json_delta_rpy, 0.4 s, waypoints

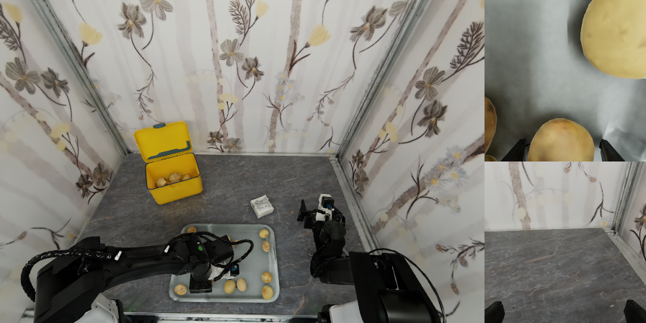R 366 -327 131, 98 -10 -15, -10 -100 1, 95. L 137 74 20, -2 2 -100, -100 -8 2, 59. Camera -44 -50 803, 68 0 -73, 1 -100 1

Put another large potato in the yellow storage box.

{"right": {"position": {"x": 0.0, "y": -0.1, "z": 0.3}, "rotation": {"roll": 0.0, "pitch": -0.1, "yaw": 0.0}}, "left": {"position": {"x": 2.7, "y": -2.5, "z": 0.0}, "rotation": {"roll": -0.4, "pitch": -0.7, "yaw": 0.0}, "grip": 0.43}}
